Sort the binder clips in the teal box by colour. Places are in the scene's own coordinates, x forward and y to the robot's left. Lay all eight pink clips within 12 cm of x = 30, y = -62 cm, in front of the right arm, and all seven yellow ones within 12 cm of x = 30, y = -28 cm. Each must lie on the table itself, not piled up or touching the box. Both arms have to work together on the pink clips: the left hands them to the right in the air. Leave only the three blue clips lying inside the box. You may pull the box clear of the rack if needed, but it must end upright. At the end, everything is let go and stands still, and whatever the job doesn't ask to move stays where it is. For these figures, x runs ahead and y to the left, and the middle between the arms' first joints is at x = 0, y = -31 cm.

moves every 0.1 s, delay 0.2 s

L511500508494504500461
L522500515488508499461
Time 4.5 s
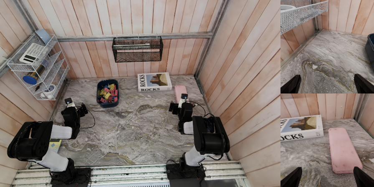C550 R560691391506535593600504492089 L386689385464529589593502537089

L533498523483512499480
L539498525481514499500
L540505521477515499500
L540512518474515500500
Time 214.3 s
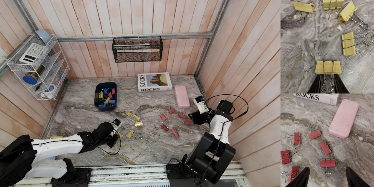C550 R576682364473571565593501538062 L459705341538579549578501438020

L499501502501499500515
L499501502501499500515
L494485499501499500511
L489469496
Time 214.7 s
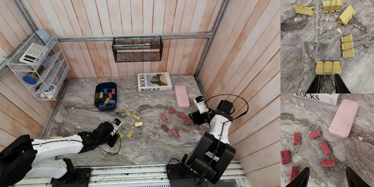C550 R576682364473571565593501538062 L459704341539578550578501438028

L483465508500502503500
L481467523500505506500
L478480531498507510500
L479491529497511512500
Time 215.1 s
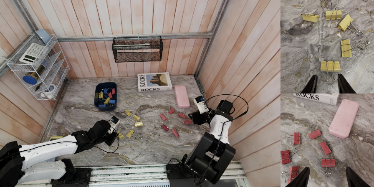C550 R576682364473571565593501538062 L457696343539576553579501439033

L483496527496514511500
L485495529497515510500
L492495519498514507500
L493494520498514506500
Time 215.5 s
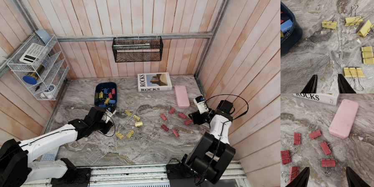C550 R576682364473571565593501538062 L448692356532580551578509438033

L492494524498514506500
L489494533498513507500
L491494524499511505500
L492496522499512505500
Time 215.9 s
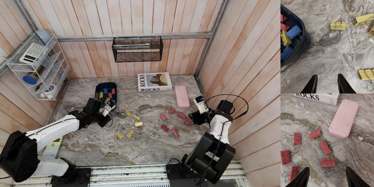C550 R576682364473571565593501538062 L444691366530582548571514431033

L490497523498512506500
L488497533498513507500
L490497524498510505500
L491498522498511505500
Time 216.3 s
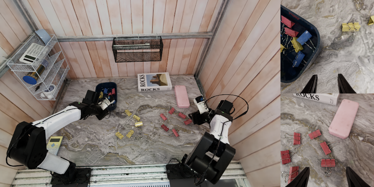C550 R576682364473571565593501538062 L440690377528584546565519427033

L490500523498512506500
L487500532498512507500
L489500523498510505500
L490501522497510505500
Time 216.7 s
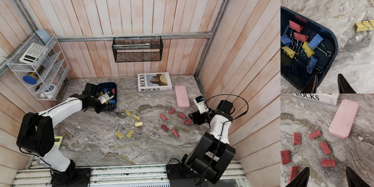C550 R576682364473571565593501538062 L435690387525586545558524422033

L489501523497511505500
L487501532497511506500
L488502522497509504500
L489503520496509505500
